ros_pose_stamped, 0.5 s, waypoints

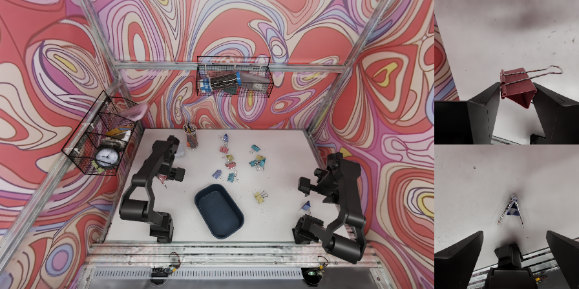R 124 -356 134, -1 0 -100, -36 -93 0, 71. L 226 343 114, 1 33 -94, -7 -94 -33, 30. Camera -206 81 883, 64 0 -76, 1 -100 1
right_pose: {position: {x: 0.1243, y: -0.3564, z: 0.1339}, orientation: {x: 0.983, y: -0.185, z: -0.003, w: 0.001}}
right_gripper: {position: 0.0712}
left_pose: {position: {x: 0.2259, y: 0.3427, z: 0.1138}, orientation: {x: -0.985, y: 0.036, z: 0.002, w: 0.170}}
left_gripper: {position: 0.0301}

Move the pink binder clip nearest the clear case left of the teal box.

right_pose: {position: {x: 0.1241, y: -0.3563, z: 0.1339}, orientation: {x: 0.983, y: -0.185, z: -0.002, w: 0.001}}
right_gripper: {position: 0.0711}
left_pose: {position: {x: 0.1284, y: 0.3747, z: 0.0724}, orientation: {x: -0.981, y: -0.092, z: 0.021, w: 0.170}}
left_gripper: {position: 0.0000}
